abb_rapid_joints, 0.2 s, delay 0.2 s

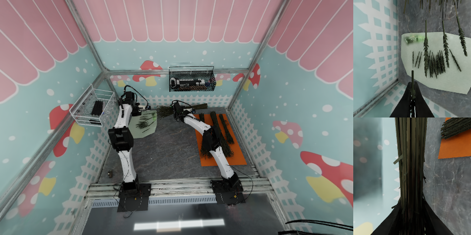R joints 36 141 130 -30 45 107, 576 -45 167, 84 -28 -47, -51 -10 -85, 37. L joints 4 127 127 -60 8 88, 544 323 177, 50 -11 -86, -87 -11 -49, 5. Camera -126 55 884, 65 -4 -76, -5 -100 2
T_ROB_R: MoveAbsJ [35.7,141.1,129.9,-30.1,45.4,107.0], vmax, fine, tool0;
T_ROB_R: g_MoveTo 36.5;
T_ROB_L: MoveAbsJ [4.2,127.1,127.0,-60.3,8.5,88.2], vmax, fine, tool0;
T_ROB_L: g_MoveTo 4.9;

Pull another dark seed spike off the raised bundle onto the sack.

T_ROB_R: MoveAbsJ [35.6,141.1,129.9,-30.2,45.4,107.3], vmax, fine, tool0;
T_ROB_R: g_MoveTo 0.0;
T_ROB_L: MoveAbsJ [5.6,130.8,129.0,-61.6,10.8,88.0], vmax, fine, tool0;
T_ROB_L: g_MoveTo 0.0;
